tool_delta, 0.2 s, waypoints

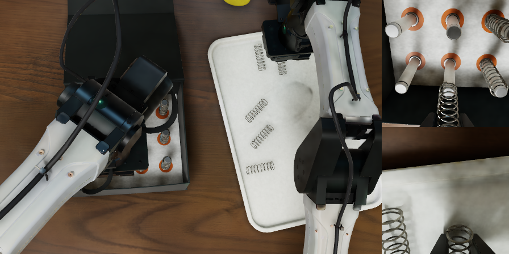R 262 855 362, 1 100 4, 99 -1 13, 14. L -40 751 134, 0 100 1, 100 0 9, 14. Camera 872, 10 96 24, 99 -11 0

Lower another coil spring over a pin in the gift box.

R500500500501500501486 L500500500500500500486
